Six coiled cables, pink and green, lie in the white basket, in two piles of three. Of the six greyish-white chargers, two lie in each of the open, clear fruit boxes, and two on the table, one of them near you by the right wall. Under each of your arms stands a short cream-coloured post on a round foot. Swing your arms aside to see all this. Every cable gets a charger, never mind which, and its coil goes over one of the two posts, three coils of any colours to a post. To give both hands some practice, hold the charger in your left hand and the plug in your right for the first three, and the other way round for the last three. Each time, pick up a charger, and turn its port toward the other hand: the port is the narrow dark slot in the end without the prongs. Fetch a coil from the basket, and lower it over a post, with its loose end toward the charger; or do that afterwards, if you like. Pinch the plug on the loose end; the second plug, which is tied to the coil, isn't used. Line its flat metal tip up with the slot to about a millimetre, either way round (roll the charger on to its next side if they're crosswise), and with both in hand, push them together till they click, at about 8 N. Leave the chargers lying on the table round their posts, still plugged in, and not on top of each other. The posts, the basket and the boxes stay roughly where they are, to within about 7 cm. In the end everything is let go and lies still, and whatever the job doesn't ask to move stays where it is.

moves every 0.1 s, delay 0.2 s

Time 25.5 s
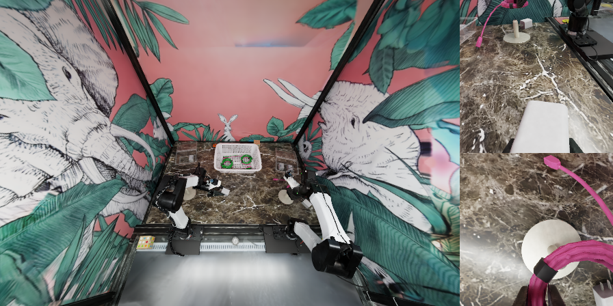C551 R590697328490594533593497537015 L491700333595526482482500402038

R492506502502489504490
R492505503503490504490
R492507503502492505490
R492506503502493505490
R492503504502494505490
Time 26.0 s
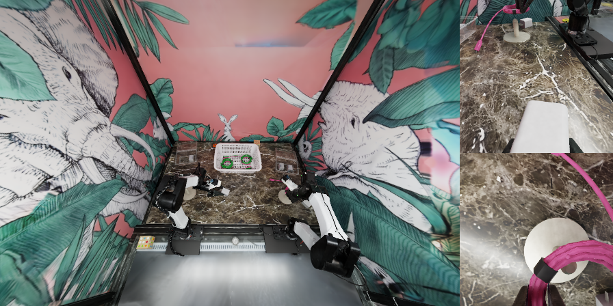C551 R590700328488594531590497544015 L491700333595526482482500402038

R491500504503495505490
R491499504503496505490
R491499503502497505490
R492498503502497505490
R493498502501497504490
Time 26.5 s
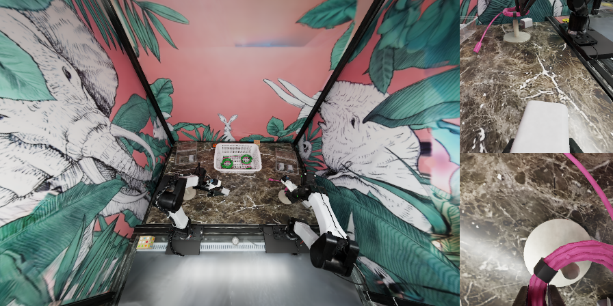C551 R589702328486594532589497546015 L491700333595526482482500402038

R495499501501498503490
R497499501
hold
hold
hold
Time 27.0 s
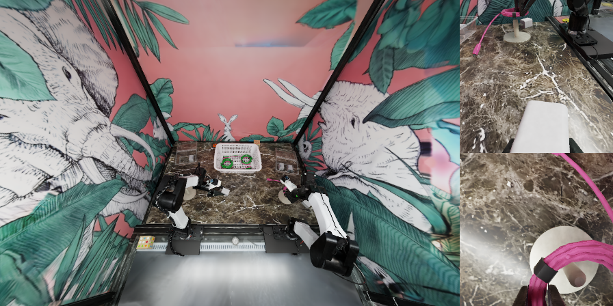C551 R587701329482593533587500548015 L491700333595526482482500402038

hold
R501502500
R501505500
R501514499
R501522498
R501529499
R502528502
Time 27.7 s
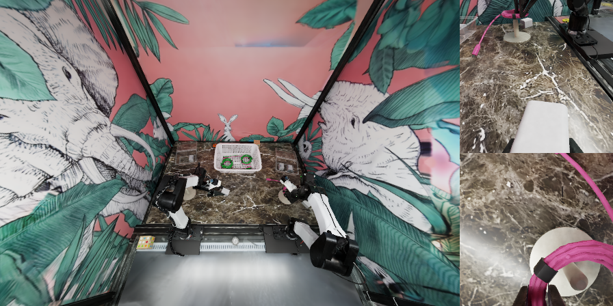C551 R587705328482593532588501548015 L491700333595526482482500402038

R502522504
R502517506503500499490
R502514506503500499490
R502514505
R501512504
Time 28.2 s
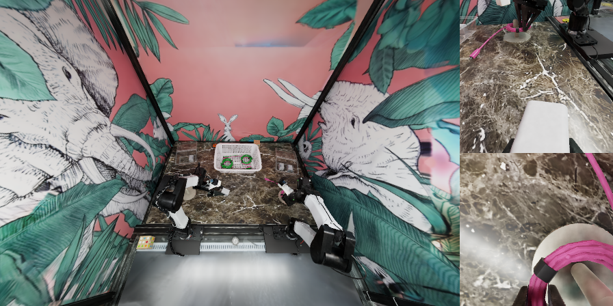C551 R587714327482593531588501548015 L491700333595526482482500402038

R501510503
R501507503
R500507502
R500508501
R500509500
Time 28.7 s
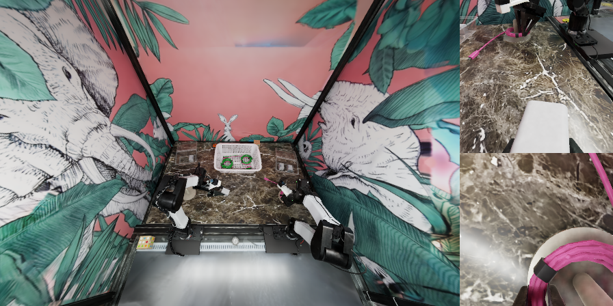C551 R588718328482593532588500548015 L491700333595526482482500402038

R500506500
R500503500
hold
hold
R500502499
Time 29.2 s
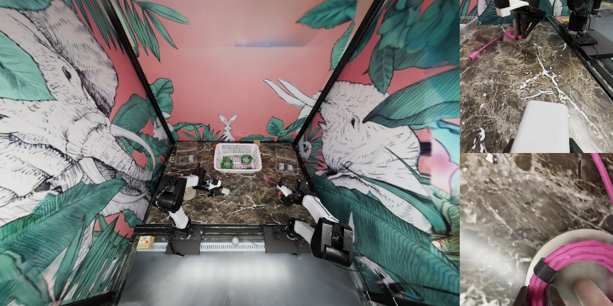C551 R588720328482593533588500548015 L491700333595526482482500402038

R500502499
R499502499
hold
hold
hold
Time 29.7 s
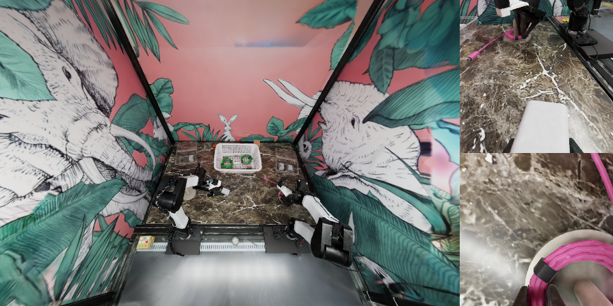C551 R588720328482593533588500548015 L491700333595526482482500402038

hold
R500500500500500500514
R500499500500500500511
R500499500500500500509
hold
R500494499
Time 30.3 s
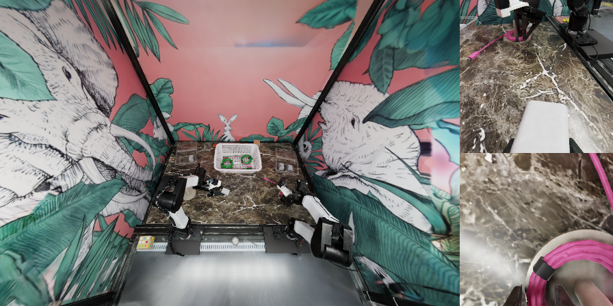C551 R588720328482593533588500548026 L491700333595526482482500402038

R500489499
R500475499
R500462501
R498459506502497501500
R494465505501494503500
R488481508501489506512
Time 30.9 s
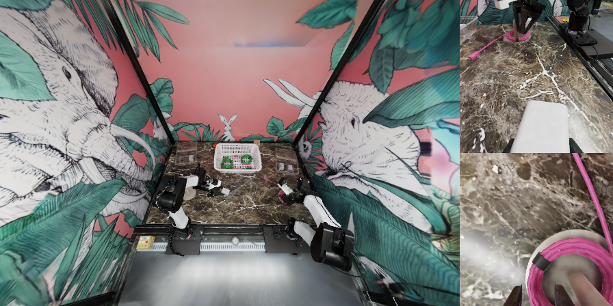C551 R588710331482592536587498549026 L491700333595526482482500402038

R483492513503485509512
R480499520506481510506
R479500528510479511500
R479498534513478511500
R480495539516478512500
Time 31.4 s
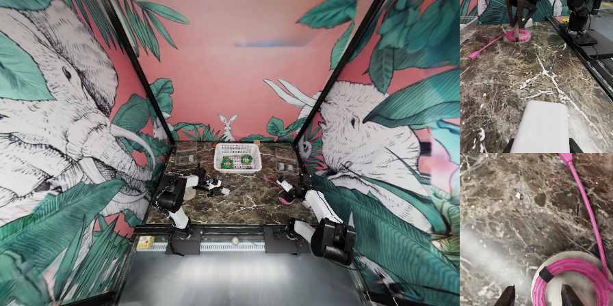C551 R583711334467589531579508561037 L491700333595526482482500402038

R479495541518477512500
R478496539518477512500
R477496537517477512500
R479494534516479511500
R482493529514482510500
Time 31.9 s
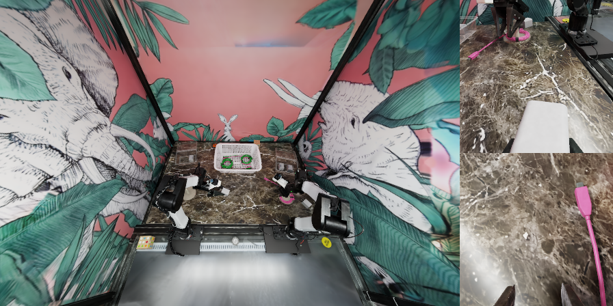C551 R576714345447579531560509579037 L491700333595526482482500402038

R484493523512485508500
R486494518510487507500
R487495515508489506500
R489496512507490506500
R490496511506491506500
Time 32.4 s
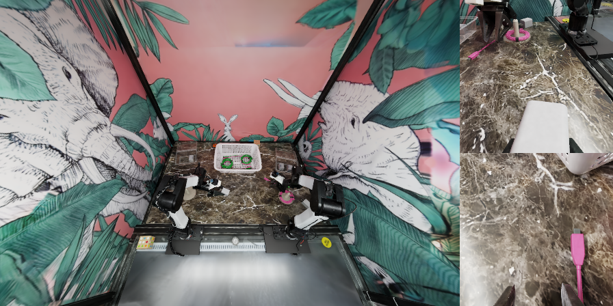C551 R572715354435570529544504590037 L491700333595526482482500402038

R492495508504493504500
R492496508504494504500
R491496508504494504500
R491497507503494504500
R493497506502495504500
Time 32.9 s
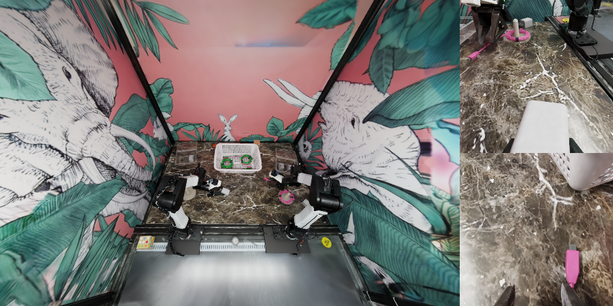C551 R570715356431566528539501592037 L491700333595526482482500402038

R495496504502497503500
R496496503501498502500
R496496502
R496497501
R497497501
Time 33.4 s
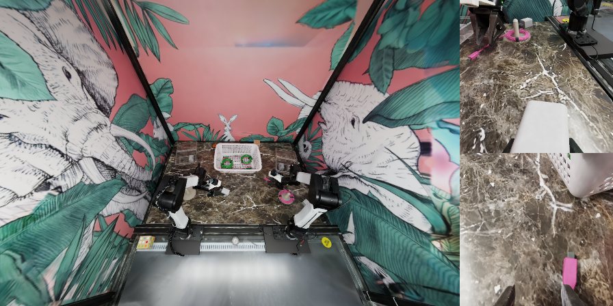C551 R569715358429565528536500593037 L491700333595526482482500402038

R498498501
hold
hold
R499501498
R500501498
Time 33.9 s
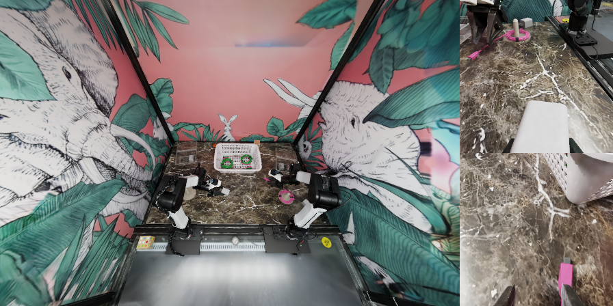C551 R569714359428564528535499594037 L491700333595526482482500402038

R500501498
hold
hold
hold
R501504506500504500500
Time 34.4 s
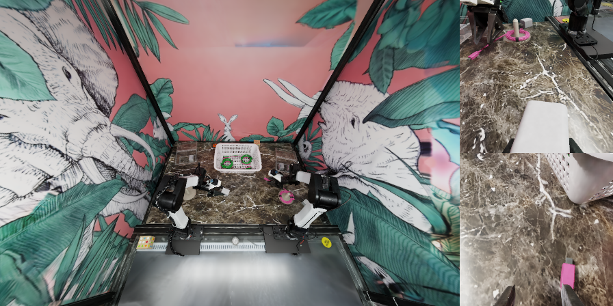C551 R569714358428564527535500594037 L491700333595526482482500402038

R501508512500508500500
R502512517500511500500
R502515517499513500500
R504515517499513500500
R505514516500512499500
R505512515501510498500
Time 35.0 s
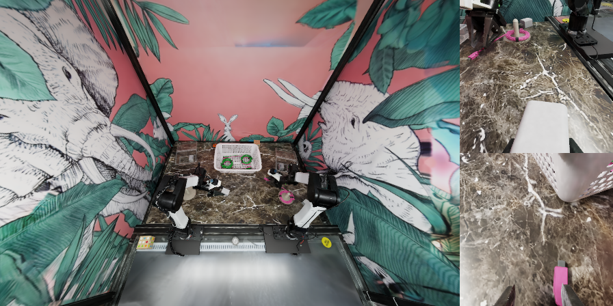C551 R568718362429562533544502590037 L491700333595526482482500402038

R505509511501508497500
R505509508501506497500
R505510506501505497500
R505513504500504497500
R504514503500504497500
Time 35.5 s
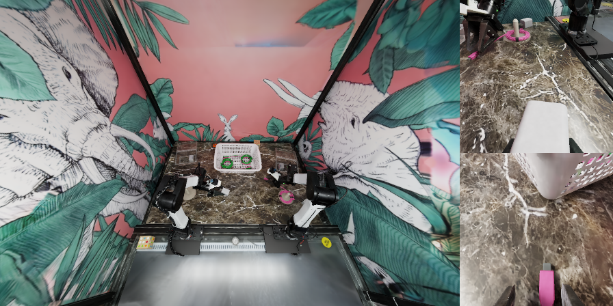C551 R569719365431562538549501587037 L491700333595526482482500402038

R504511503500503497500
R504508502500503497500
R504505502501503497500
R504505502501503497500
R504505501500503497500
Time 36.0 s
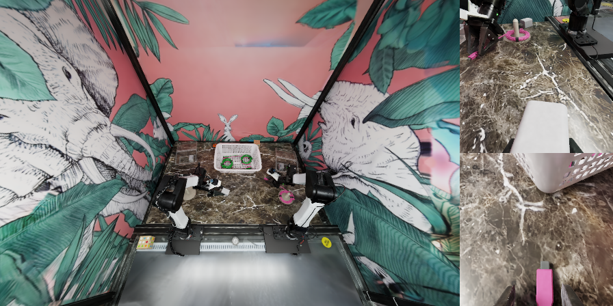C551 R569722366432562538550502586037 L491700333595526482482500402038

R504505501500502497500
R503504501
R502502501
hold
hold
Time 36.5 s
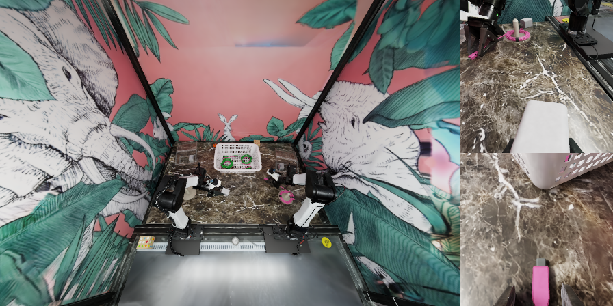C551 R570723366434563540552500586037 L491700333595526482482500402038

hold
hold
R499500499500500501462 L504500501497499501490
R499501499500500501462 L509500503495498502490
R499500499500500501484 L519499506490496504490
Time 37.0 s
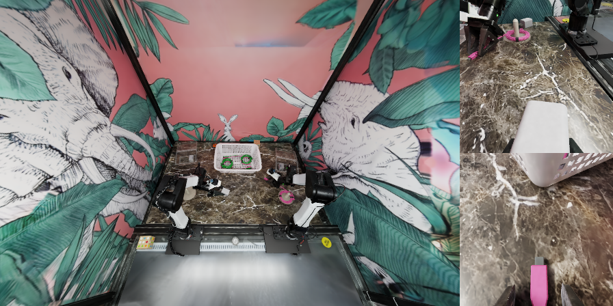C551 R570723366434564540552500585014 L491700334595526483482499402038

R499500499500500501489 L526499508486493506490
R500500499500500501489 L532500511481490509490
R500500499500500501489 L535500517478488510490
R499496498 L537500521477486511490
R499492497502499501490 L538499524477485511490
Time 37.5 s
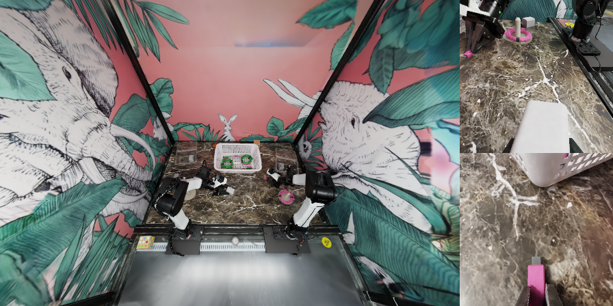C551 R570723366434564540552500585012 L502698334593530481487480403038

R499485492506497502490 L539499527478484511490
R499478488511494503490 L539502527477483511490
R499471485518492505490 L538504526476483512490
R500467485523490506490 L538504525477484512490
R499467483527488506490 L538504525477484512490
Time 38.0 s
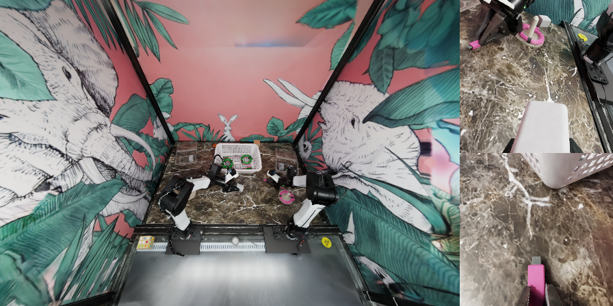C551 R569720361430559541549496587012 L518696340591538484504454412038

R498467484529487506490 L537506523476484512490
R497466484530486506490 L536509521475484513490
R497466484531486507490 L535511520475484513490
R497472490524490505490 L523511515482488511490
R497475489522491505490 L521512513484489510490
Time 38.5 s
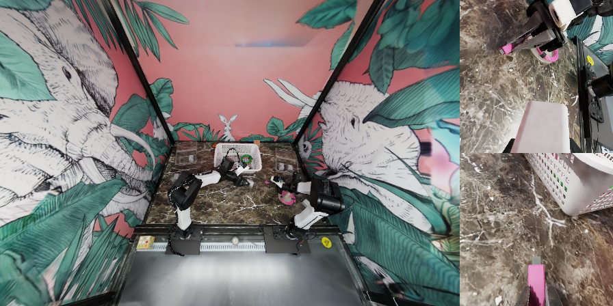C551 R568713354422543545539477589012 L532694347588544485521435427038

R498476490520491504490 L519513511486490509490
R500477490519492504490 L522513511488491508490
R500480492516494503490 L521514508491493507490
R499483493512495503490 L517514507493494506490
R499485494509496503490 L514514507496495504490
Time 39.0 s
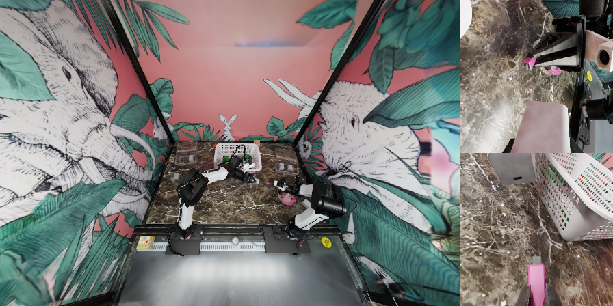C551 R567708350416530545532459586012 L541694349585550485533426442038

R500487495507497502490 L513514507497495504490
R500488496506498502490 L512513507498496503490
R501489498505499502490 L511511507500496502490
R502489499505500502490 L510510507501497502490
R502490500504500502490 L511511506502497502490
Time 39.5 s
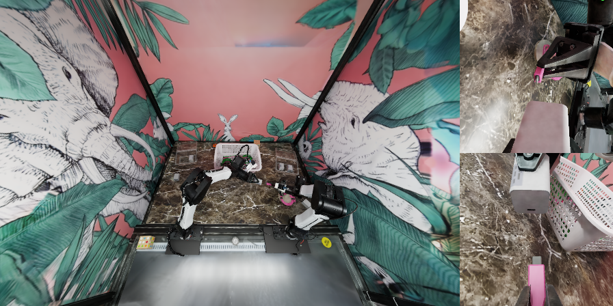C551 R567706349414527544529455585012 L545696349584551484536424446038

R502491500503500501490 L511511507502498501490
R502491500503500501490 L509511507502498501490
R501492500 L507509508502498501490
R501495501 L506507508503498500490
R500498501 L506507508503498500490
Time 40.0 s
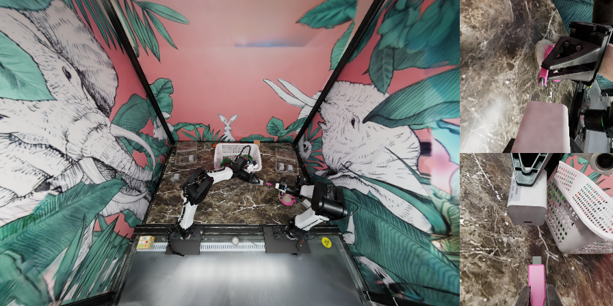C551 R567704348414525545530453583012 L546697348584552484537424447038

L505508508503498501490
L505506507503498500490
L504503505
L503499503
L502499502
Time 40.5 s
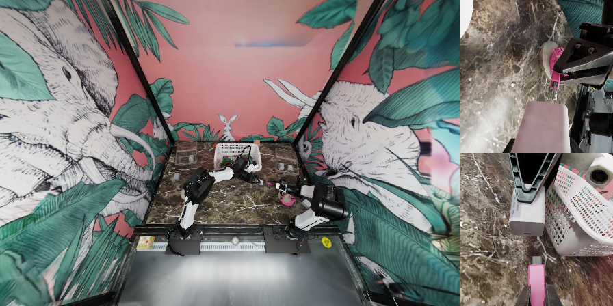C551 R567704348414524545530453583012 L547699350584553486539425446038

hold
hold
hold
hold
hold
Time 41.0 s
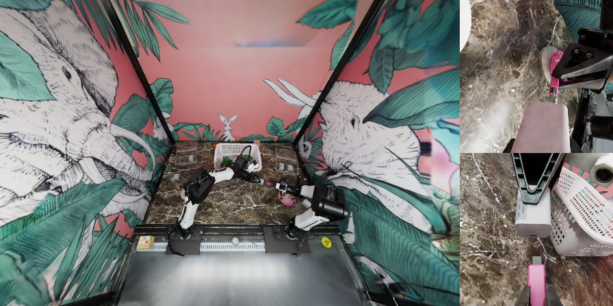C551 R567704348414524545530453583012 L548699351584552487538425445038

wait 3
R499500500 L502497498502500500490
R498500500 L505495496505501499490
R498500500 L505495496505501499490
R498500500 L506493497506501498490
R497500499 L505493498506500498490
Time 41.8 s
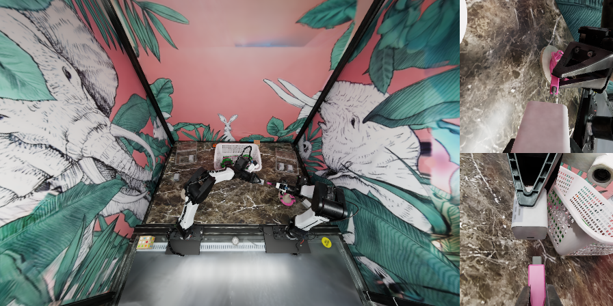C551 R567704349414524545531454583012 L549699350584553487538426444038

R497500499 L506492499507500498490
R496500498 L506492498507500498490
R495500497 L505493498506500499490
R494500497 L505494499505500499490
R494501496 L502495500504500499490
